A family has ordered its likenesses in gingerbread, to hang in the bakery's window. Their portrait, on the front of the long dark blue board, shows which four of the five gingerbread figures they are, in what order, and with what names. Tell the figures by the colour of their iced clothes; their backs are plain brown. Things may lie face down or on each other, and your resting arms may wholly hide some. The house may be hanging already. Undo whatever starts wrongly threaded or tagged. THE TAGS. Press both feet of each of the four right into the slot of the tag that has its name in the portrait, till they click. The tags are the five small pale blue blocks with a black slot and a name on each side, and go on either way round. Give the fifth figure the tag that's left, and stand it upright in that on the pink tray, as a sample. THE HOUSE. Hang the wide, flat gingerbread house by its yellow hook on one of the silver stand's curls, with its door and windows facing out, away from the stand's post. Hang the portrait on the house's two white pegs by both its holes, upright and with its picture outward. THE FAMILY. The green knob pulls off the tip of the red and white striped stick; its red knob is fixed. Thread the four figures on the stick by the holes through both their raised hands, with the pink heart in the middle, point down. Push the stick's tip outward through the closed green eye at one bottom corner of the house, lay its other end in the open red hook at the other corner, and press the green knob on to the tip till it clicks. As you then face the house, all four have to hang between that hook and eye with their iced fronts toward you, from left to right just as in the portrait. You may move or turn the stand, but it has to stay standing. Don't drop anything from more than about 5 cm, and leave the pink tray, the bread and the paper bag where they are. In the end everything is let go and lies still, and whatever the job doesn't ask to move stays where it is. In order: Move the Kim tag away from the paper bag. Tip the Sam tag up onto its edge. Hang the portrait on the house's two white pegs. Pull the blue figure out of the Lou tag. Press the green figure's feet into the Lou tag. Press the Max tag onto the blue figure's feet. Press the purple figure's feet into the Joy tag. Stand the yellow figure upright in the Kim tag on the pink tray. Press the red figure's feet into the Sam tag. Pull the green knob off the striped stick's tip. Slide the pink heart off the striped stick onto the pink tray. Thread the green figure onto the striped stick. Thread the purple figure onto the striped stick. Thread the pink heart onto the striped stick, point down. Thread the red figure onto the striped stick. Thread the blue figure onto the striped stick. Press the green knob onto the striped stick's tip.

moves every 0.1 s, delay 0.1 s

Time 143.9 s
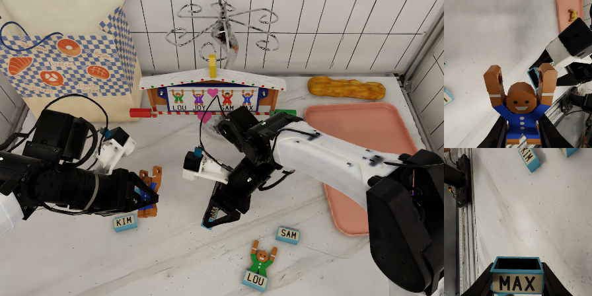C556 R494656312437568463513556582047 L470637316566573518575435487033

R503459490482518519490 L543484510496498469490
R503458491483518519490 L543483509496498469490
R503458492483518519490 L542481510497498468490
R503458492483517519490 L541478512498498468490
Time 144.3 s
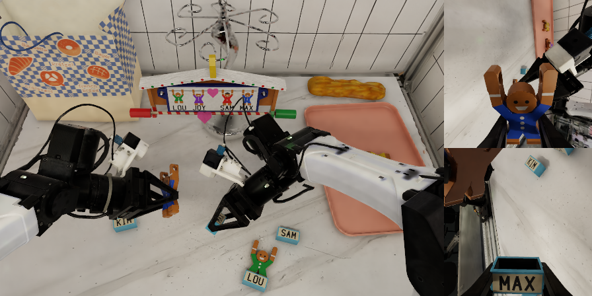C556 R497650307424554465522572566047 L480637317582555518556417496033

R503458493483517519490 L540477512498498468490
R504458494483517519490 L540474513499498468490
R505459494484517519490 L539471512500498468490
R505458496485516519490 L539468512501498468490
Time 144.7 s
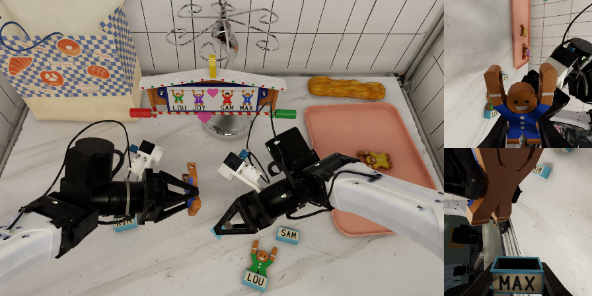C556 R501645302411538474525587542047 L492638319593530520529405508033

R505457496485516518490 L537465511502497467490
R506456497486516518490 L530465510504497471490
R507456497487516518490 L523465509506496474490
R507456497487516518490 L513466507507496481490
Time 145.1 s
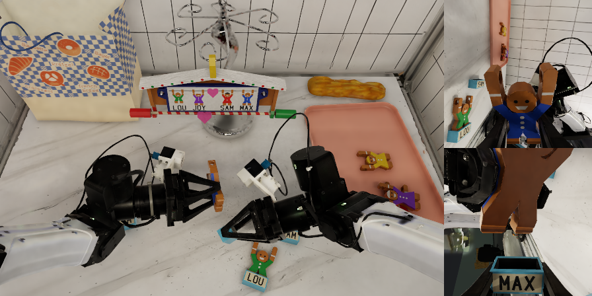C556 R503640299405527484523595522047 L501637321597511520509401514033

R508456497487517518490 L507471504508497487490
R506459503490516516490 L503479502507498492490
R505461508493515514490 L502487500505499495490
R501466516498511511490 L502491500504500496490
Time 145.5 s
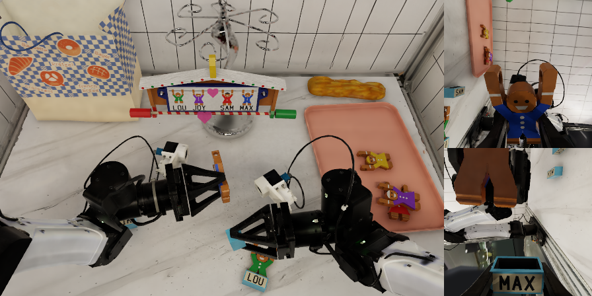C556 R506635297401515496515599500047 L503631322597500523497401511033

R499473519501508509490 L502494499504500497490
R498479519504505507490 L502496499503500498490
R499482518505504506490 L502499500
R500481516507503505490
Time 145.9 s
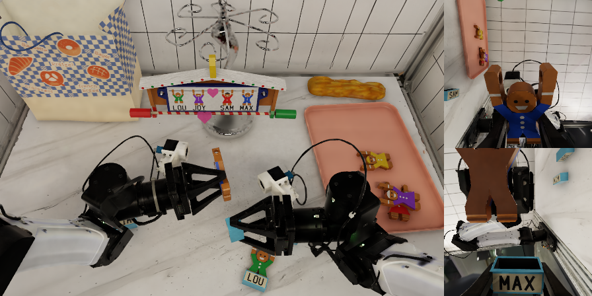C556 R505632300401510501510599491047 L503629322597496523494400508033

R500478515509502505490
R499479515509502505490
R499482515508501504490
R499483514508501504490
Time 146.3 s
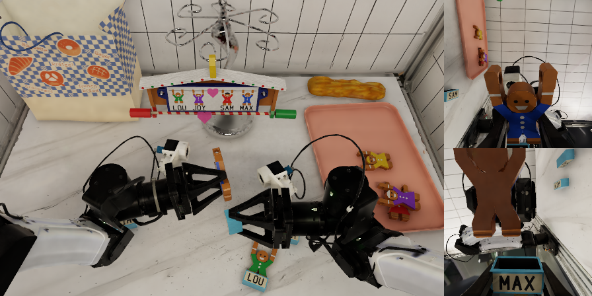C556 R505632304401510503509599491047 L503629322597496523494400507033

R500482511509501504490
R500482507509501504490
R501482506509500504490
R501482506509500504490
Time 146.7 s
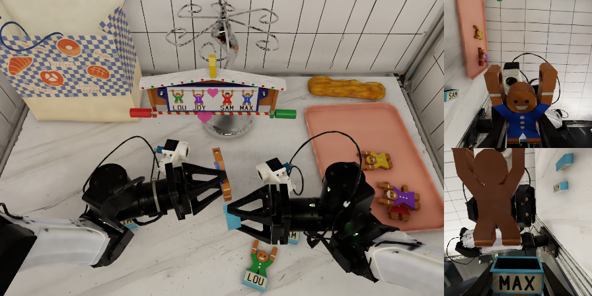C556 R504632305401510503509599490047 L503629322597496523494400507033

R501482505509500504490
R501483505509500504490
R501485503508500504490
R501489501506500503490
R501492500504500502490
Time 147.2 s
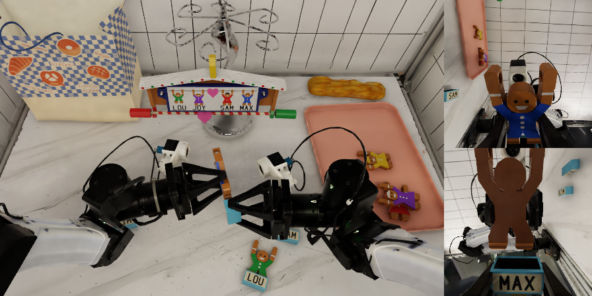C556 R505629307400507504507600495047 L503629322597496523494400507033

R500495499
R500497499
R500498499
hold
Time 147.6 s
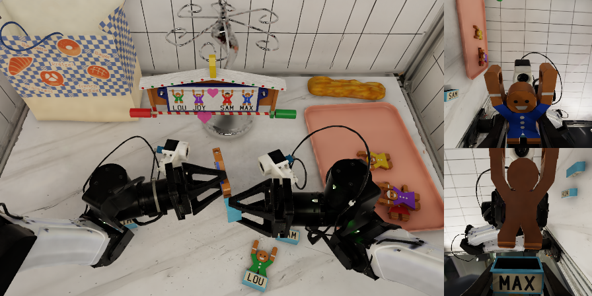C556 R505627307400506505505600498047 L503629322597496523494400507033

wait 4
R499502502
R499502504499501499490
R497503507498502498490
R496504510497503497490
R496506511496503496490
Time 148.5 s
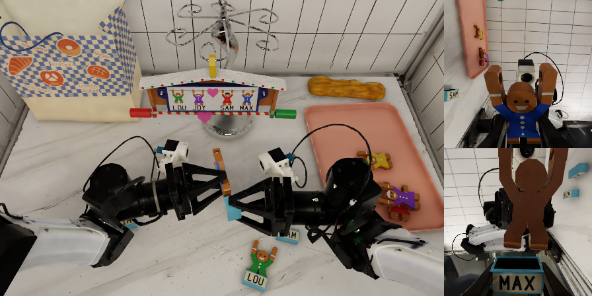C556 R504626307400505505505600499047 L503629322597496523494400508033

R497509509496503496490
R497511509495503496490
R497512510495503497490
R497512511495502497490
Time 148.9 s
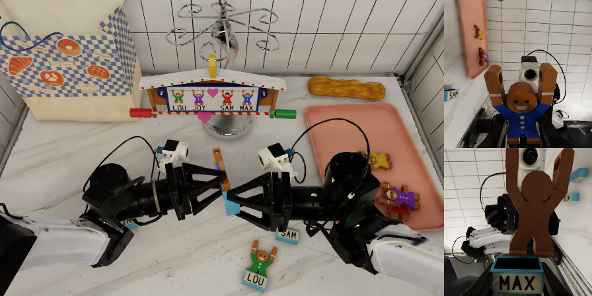C556 R504625309400506506506600499047 L503629322597496523494400508033

R498511510496502497490
R498509507497502498490
R499509504497502498490
R499509504497502498490
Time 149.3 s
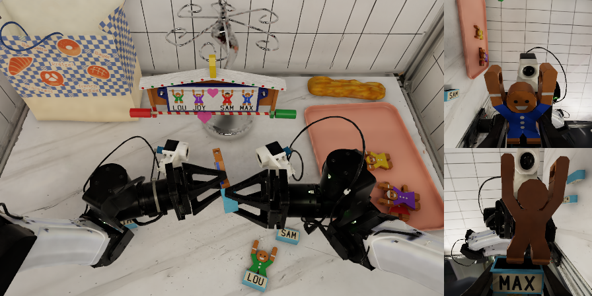C556 R503626310400507506507600498047 L503629322597496523494400508033

R499509504497501498490
R499509504497501498490
R499508503497501498490
R499505502
R500502502
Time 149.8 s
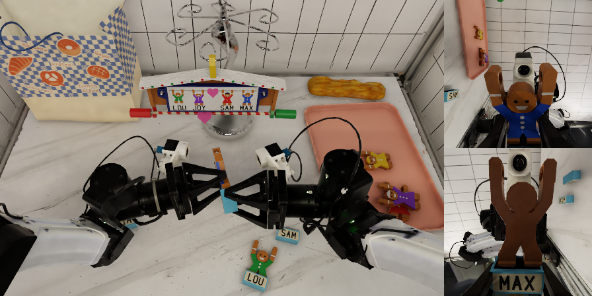C556 R503628311401509507508600496047 L503629322597496524494400507033

hold
hold
hold
hold
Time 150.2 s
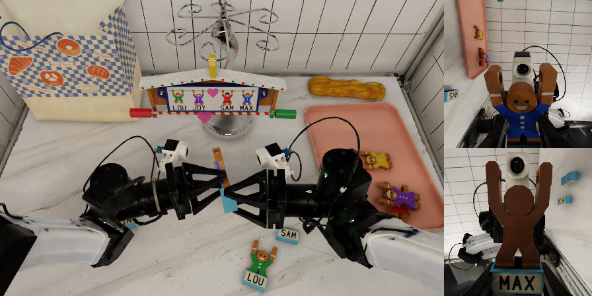C556 R503628311401509507509600495047 L503629322597496524494400507033

R500500502
R499500504
R499500509
R499500512
R500500511 L501500497
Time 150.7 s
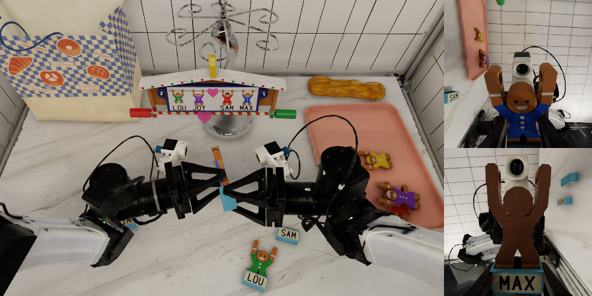C556 R503629313401509507509599495047 L503629323597496526494400507033

R500500512 L502499495
R501499513500501501490 L503499493501504500490
R501499515 L503499493501504500490
R501499516 L503499492501504500490
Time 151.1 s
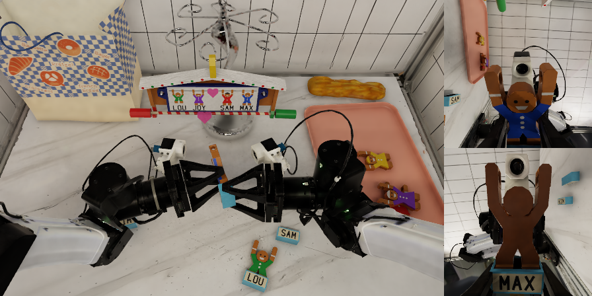C556 R502629314400509502509599495047 L502630325596497528494400508033

R501498518501504500490 L503498492501504500490
R501498521501505500490 L504498492501504500490
R501498520501506500490 L504498492501504500490
R501498519501507500490 L504498491501505500490
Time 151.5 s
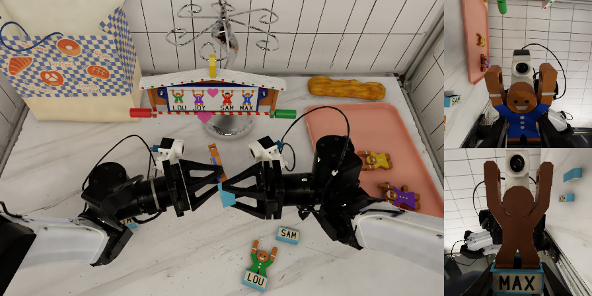C556 R502629315400508498508600495047 L502629326596497529494400508033

R501499518501508499490 L504498489501506500490
R501499518501509499490 L504498489501506500490
R501499518501509499490 L504498489501506500490
R501499518501509500490 L504499489501506500490
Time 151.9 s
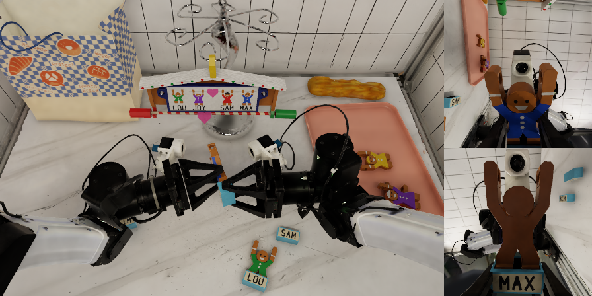C556 R502629315400508498508600495047 L502629326596497529494400508033

R501499518501509500490 L504499489501506500490
R501499518501509500490 L504498489501506500490
R501499518501509499490 L504498489501506500490
R501499518501509499490 L505498489501506500490
R501499518501509499490 L504498489501506500490
R501499518501509499490 L504498489501506500490
R501499518500509499490 L505498489501506500490
R500498518503508500490 L504498489501506500490
R499498517507507501490 L504498489501506500490
R499499518501508499490 L505498489501506500490
R500499517494508497490 L505498489501506500490
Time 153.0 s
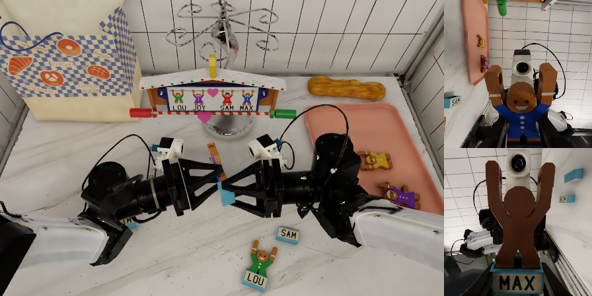C556 R502629316400508499508600497047 L502630325596497528494400508033

R500498514499507499490 L504498492501504500490
R500497514507507502490 L503498492501504499490
R500497514503507500490 L504498491501504499490
R500498513497508498490 L504498491501504500490
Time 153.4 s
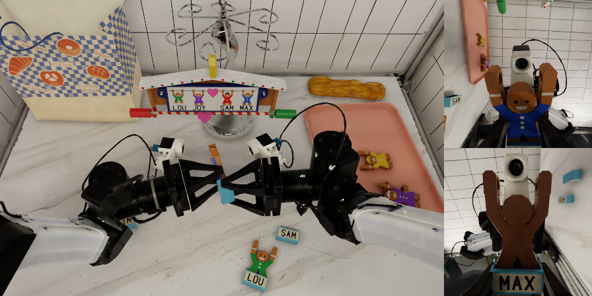C556 R501629316400508498508600495047 L502629325596497528494400507033

R501499513498508499490 L504499491500504500490
R501498514501508500490 L504499491500504500490
R501498513502508500490 L504498491501504499490
R501498513502508500490 L504498491501504500490
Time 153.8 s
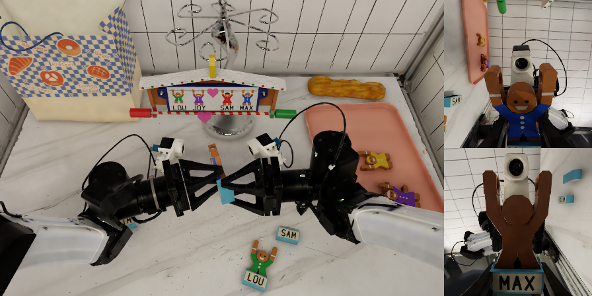C556 R501629316400508498508599495047 L502630325596497528495400508032

R501498513502508500490 L504498491501504500490
R501498513502508500490 L504498491501504500490
R501498513502508500490 L504498491501504500490
R501498513502508500490 L504498491501504500490
R501498513502508500490 L504498491501504500490
R501498513502508500490 L504498491501504500490
R501498513502508500490 L504498491501504500490
R501498514502508500490 L504498491501504500490
R501498514502508500490 L504498491501504500490
R501498513502508500490 L504498491501504500490
R501498513502508500490 L504498491501504500490
R501498509502507500490 L504498491501504500490
R501498504501506500490 L504498491500504500490
R502498500501505500490 L504498491501504499490
R502498495501504499490 L504498491501504500490
R503498497501505499518 L503498492501504500490
R502498500501505499518 L502498494
R501498503501505500517 L501498497
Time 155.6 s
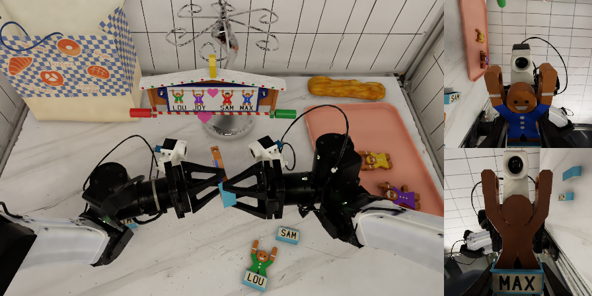C556 R502629315400509500509599494063 L505630320598497519495400508032

L494498510500495499490
R501498497 L489498519500490499490
R501498496 L490498518500490499490
R504496497 L493499514500492499490
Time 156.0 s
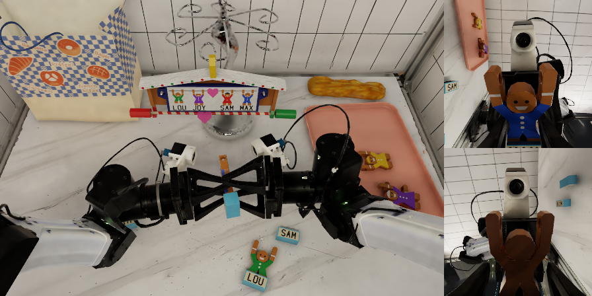C556 R502629316401510503510599494064 L505629320598497518495400507032

R507494500501500501500 L496499509500494499490
R514490506501501501500 L498499505499496500490
R521488510501502501500 L499500502
R528486510
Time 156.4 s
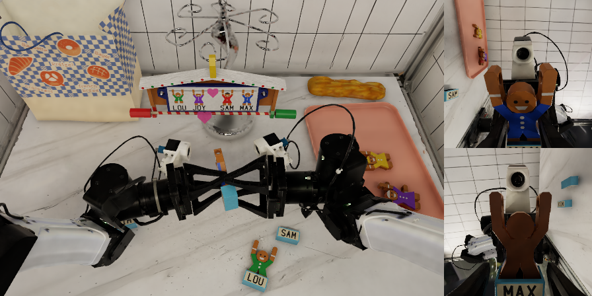C556 R505627318401509506509600495064 L504628322597495523494400506032

R530484506 L500504499
R525485500 L500506499
R519487496500496500500 L500506499
R514494494501497499500 L500508497498502504490
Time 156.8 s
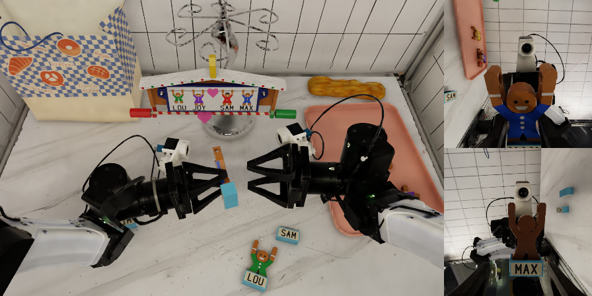C556 R513624321401508509508600496064 L504628322597495524494400506032

R513499496503499498500 L500509495499503506490
R518504499508504495500 L500513492500505513490
R523508501512507493500 L500515488501507519490
R528512503515509490500 L500519486501509523490
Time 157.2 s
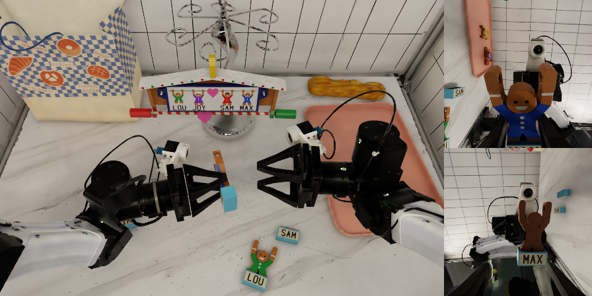C556 R519622320401510513511599503064 L503631321597505522504400508032

R530518504515511488500 L501522486501510526490
R530522504514511485500 L501528485500510528490
R530523503514510484500 L500533481499511529490
R530523503513509482500 L499533479498511529490
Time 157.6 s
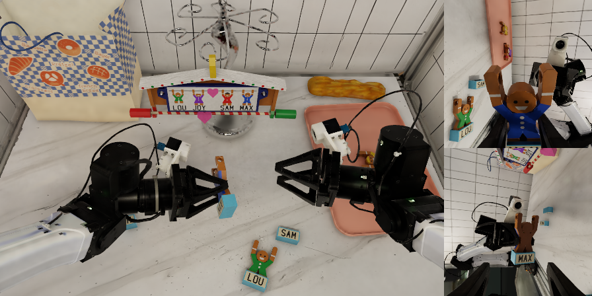C556 R528624322405518527523595519064 L503635318595528516528404505032

R530523503513508482500 L498532479499510529490
R530523502512507480500 L497529480499510529490
R530521502512506480500 L496527481500510529490
R530520502511505479500 L495526482500509529490
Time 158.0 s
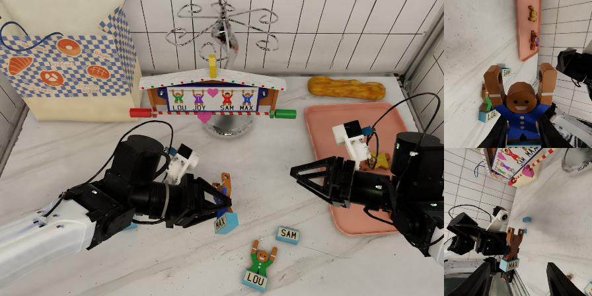C556 R536629324412528538539588528064 L504641314586550509550413503032

R531517503511504478500 L493529482499509529490
R531515504511502477500 L492533482498509530490
R531513504511501476500 L491532482498509531490
R531514503510499476500 L492530483499509530490
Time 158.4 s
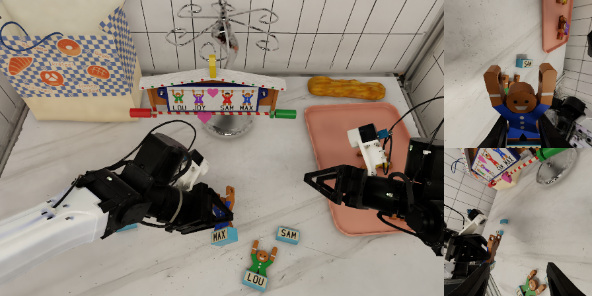C556 R545634325421540547558573535064 L504647310571570503570429497032

R531515501508499476500 L491527483499508530490
R531515501507497475500 L490527484499508530490
R531515501506496475500 L489526484499508530490
R531515501504495475500 L489526485499508530490
